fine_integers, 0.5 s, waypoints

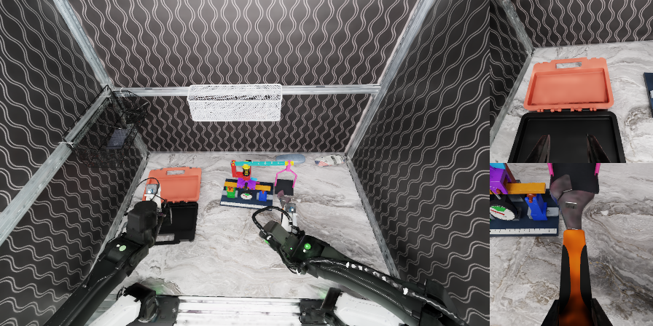R 235 -161 155, 73 -6 -68, -10 -99 -2, 26. L 293 284 222, 88 17 -44, 12 -98 -14, 35. Camera -82 -44 870, 66 4 -75, 3 -100 -3
23489,-16091,15507,28587,-1540,12503,2583,29345,28443,22160,-25231,-422,-15424,3499

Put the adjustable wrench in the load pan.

26528,-16295,15467,28559,-1407,12702,0,29350,28442,22142,-25229,-424,-15431,3520
